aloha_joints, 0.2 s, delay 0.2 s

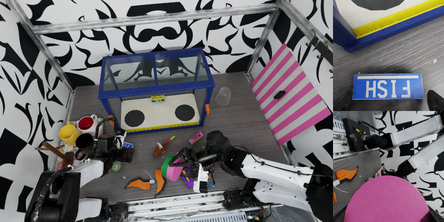R joints 45 62 23 19 -53 -96, 106 -5 200, -18 96 -20, 14 23 96, 86. L joints -10 80 20 8 9 10, 289 230 19, 57 -25 -78, -39 -92 1, 94. Camera -93 30 889, 56 -4 -83, -10 -99 -3
[-0.176, 1.394, 0.351, 0.144, 0.155, 0.179, 0.99, 0.791, 1.083, 0.394, 0.338, -0.933, -1.674, 0.90]

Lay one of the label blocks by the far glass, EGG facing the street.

[-0.185, 1.471, 0.371, 0.232, 0.145, 0.177, 1.00, 0.791, 1.083, 0.394, 0.338, -0.933, -1.674, 0.47]
